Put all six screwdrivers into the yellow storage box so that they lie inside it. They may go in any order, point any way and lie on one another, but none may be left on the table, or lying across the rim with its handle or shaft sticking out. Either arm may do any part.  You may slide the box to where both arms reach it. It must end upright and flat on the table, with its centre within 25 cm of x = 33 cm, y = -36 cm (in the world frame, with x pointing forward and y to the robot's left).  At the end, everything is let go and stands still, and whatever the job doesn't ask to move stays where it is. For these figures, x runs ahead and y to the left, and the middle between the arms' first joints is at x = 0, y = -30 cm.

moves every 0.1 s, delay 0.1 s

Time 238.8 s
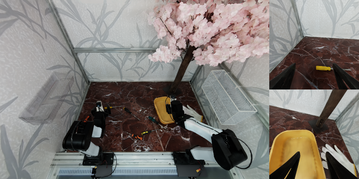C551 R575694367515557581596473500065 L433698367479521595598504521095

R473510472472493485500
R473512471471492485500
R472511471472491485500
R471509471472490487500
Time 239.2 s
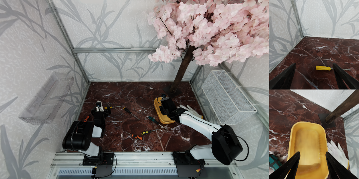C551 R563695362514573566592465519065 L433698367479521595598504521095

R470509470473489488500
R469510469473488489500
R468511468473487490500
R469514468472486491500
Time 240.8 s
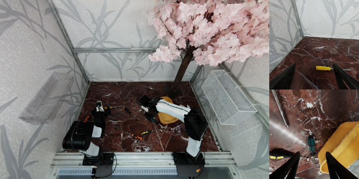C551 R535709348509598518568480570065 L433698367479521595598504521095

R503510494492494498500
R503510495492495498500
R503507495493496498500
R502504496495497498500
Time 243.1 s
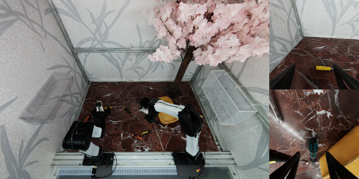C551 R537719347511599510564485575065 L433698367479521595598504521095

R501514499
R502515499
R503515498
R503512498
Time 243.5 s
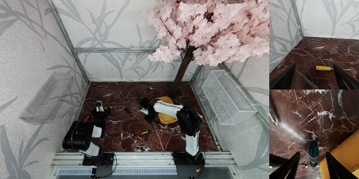C551 R537722347511599510564485576065 L433698367479521595598504521095

R503509498
R503507499
R503506498
R503506497
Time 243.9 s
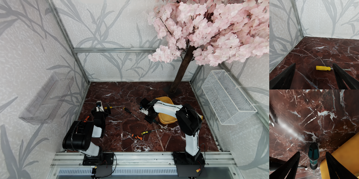C551 R537723348511599510564485576064 L433698367479521595598504521095

R503506497
R502504498
hold
hold
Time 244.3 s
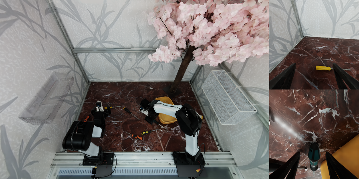C551 R538724347511599510563485576064 L433698367479521595598504521095

hold
hold
hold
R501500499499500500460
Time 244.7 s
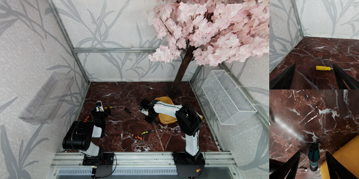C551 R538724347511599510563485576064 L433698367479521595598504521095

R501500499499500500460
R501500499499500500460
R500500499499500500470
R500500499499500500471
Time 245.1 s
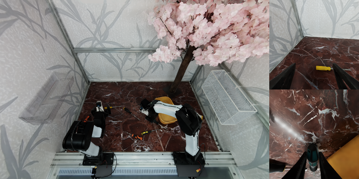C551 R538724347511599510563485576030 L433698367479521595598504521095

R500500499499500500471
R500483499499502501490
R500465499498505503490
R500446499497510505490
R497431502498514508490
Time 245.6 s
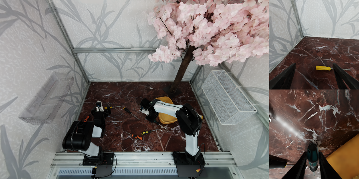C551 R538721346511599505565489575028 L433698367479521595598504521095

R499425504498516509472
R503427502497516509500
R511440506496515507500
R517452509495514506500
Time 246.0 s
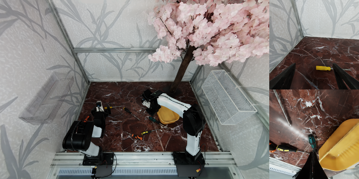C551 R538701351503600503576496565000 L433698367479521595598504521095

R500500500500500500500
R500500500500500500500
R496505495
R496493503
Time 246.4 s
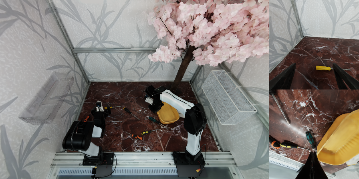C551 R540700351503600499579499561000 L433698367479521595598504521095

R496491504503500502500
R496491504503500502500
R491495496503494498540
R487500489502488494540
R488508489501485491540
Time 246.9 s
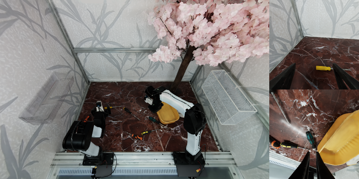C551 R539700351503600499577498563038 L433698367479521595598504521095

R491514490500484490525
R497516496500486490517
R501510500501491493505
R502508500502492494500
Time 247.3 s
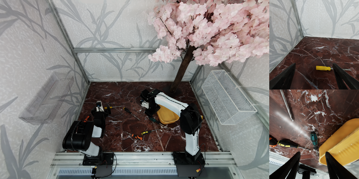C551 R536705348511599497568494573063 L433698367479521595598504521095

R501507500502492495500
R500509499501492494500
R500512499501492494500
R500513499500492494500
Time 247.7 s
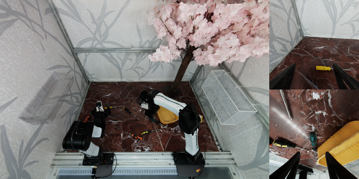C551 R537707348514599498563492577063 L433698367479521595598504521095

R500512499501492494500
R500509499501493495500
R500506499501495496500
R500504499501496497500
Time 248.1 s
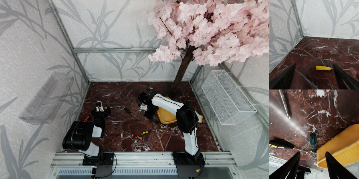C551 R536709347517598498559491580063 L433698367479521595598504521095

R501503500502497497500
R500503500502498498500
R500503499501498498500
R500502499
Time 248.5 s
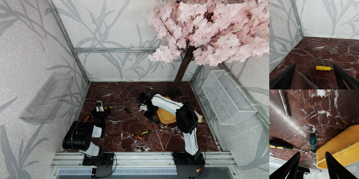C551 R536710347518598499558490581063 L433698367479521595598504521095

hold
hold
hold
hold
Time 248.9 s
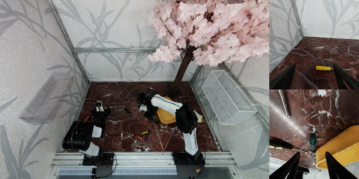C551 R536710347519598500557489582063 L433698367479521595598504521095

hold
R502512498500500499500
R503522498500500498500
R504527498500499497500
R501518501
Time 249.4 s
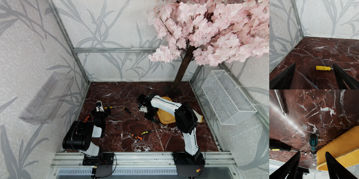C551 R538716346522597498556489582063 L433698367479521595598504521095

R499513504
R498510504
R499511503502500500500
R500511502
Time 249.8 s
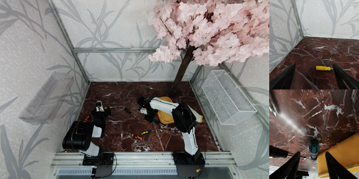C551 R538720346523597499555488582063 L433698367479521595598504521095

R500510502
R500509501
R500508501
R500508501500500500500
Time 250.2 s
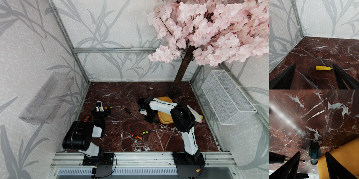C551 R539723346524597499555487583063 L433698367479521595598504521095

R500506502
R500503502
hold
hold
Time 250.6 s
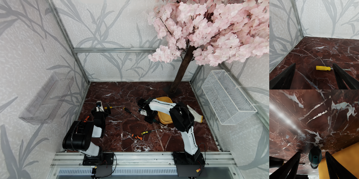C551 R539725346524597499555488583063 L433698367479521595598504521095

hold
R500499501501500500460
R500499501501500500460
R500499501500500500460
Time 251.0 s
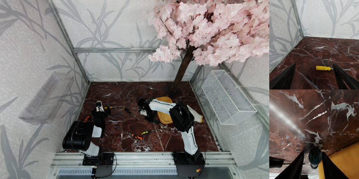C551 R539725346524597500554487583032 L433698367479521595598504521095

R500499500500500500469
R500499500500500500469
R499499500500500500469
R496483497
R493466496
R492446496501505502490
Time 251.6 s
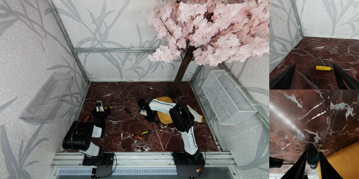C551 R539724346525597499554487583031 L433698367479521595598504521095

R493431497502509504490
R501428499503514505490
R508429500503517505490
R517441508502519505490
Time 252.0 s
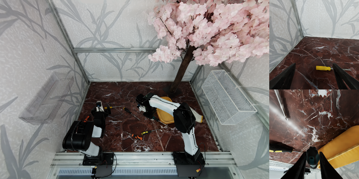C551 R535707348521598501560486578031 L433698367479521595598504521095

R524452516501520505490
R530467525501520505490
R530477529501519505490
R526485528501516505490
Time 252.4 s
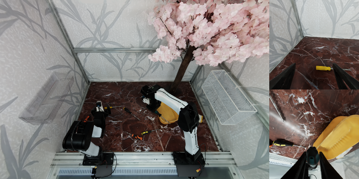C551 R543697356517599501575487565031 L433698367479521595598504521095

R524492529501516506490
R523499531500516506490
R523501533500516506490
R517499528500513505490
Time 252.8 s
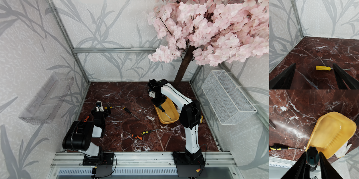C551 R552696367512599499585490552031 L433698367479521595598504521095

R514498523501512505490
R511496518500510505490
R510496517500510504490
R508496516500509504490
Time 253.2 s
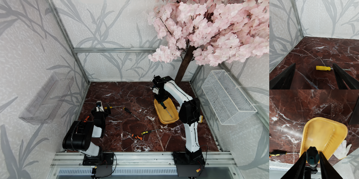C551 R556697374509600499590492544031 L433698367479521595598504521095

R509497513500508503490
R508497509499507503490
R506496508500506503490
R505496508500506503490
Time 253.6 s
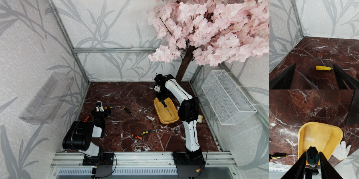C551 R559698378508600499592493539031 L433698367479521595598504521095

R505496508500506503490
R506496508500506503490
R505497506500505503490
R504497504500504502490
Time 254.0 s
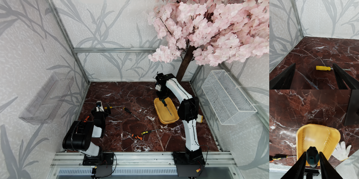C551 R560698380506600499593494536031 L433698367479521595598504521095

R502496502500503502490
R500496502500503502490
R500496502500503502490
R500496502500503502490
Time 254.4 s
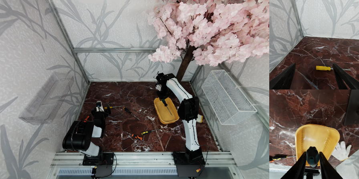C551 R561698380506600498594495535031 L433698367479521595598504521095

R501496501
R501498500
hold
hold
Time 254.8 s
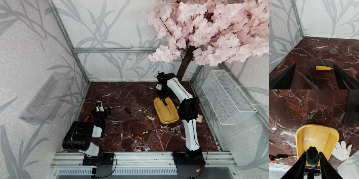C551 R561697380505600498594496533031 L433698367479521595598504521095

hold
hold
R500514501
R500529501498500500490
R500542500497500500490
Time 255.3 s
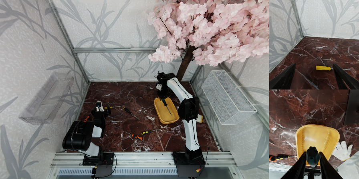C551 R561700380505600497594496533031 L433698367479521595598504521095

R500536502
R499534505500500501490
R499529506500500501490
R499527505
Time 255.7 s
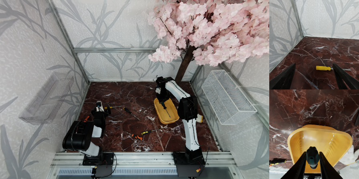C551 R561710379505600493595497532031 L433698367479521595598504521095

R500525503
R500522501499500500490
R500519502
R501517501
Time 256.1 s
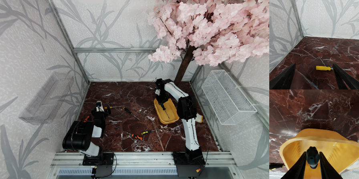C551 R561715380505600493595498532031 L433698367479521595598504521095

R501516500
R501516499
R501516499499500500490
R501514499
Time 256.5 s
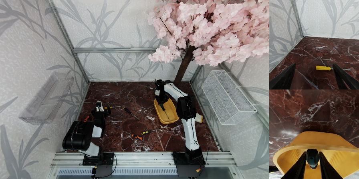C551 R561718380505600493595498532031 L433698367479521595598504521095

R501511498
R501509498
R502507498
R502507497
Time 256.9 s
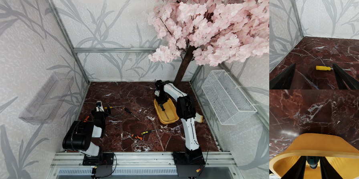C551 R561719381504600493595498532031 L433698367479521595598504521095

R502507497
R501505498
R500502500
hold
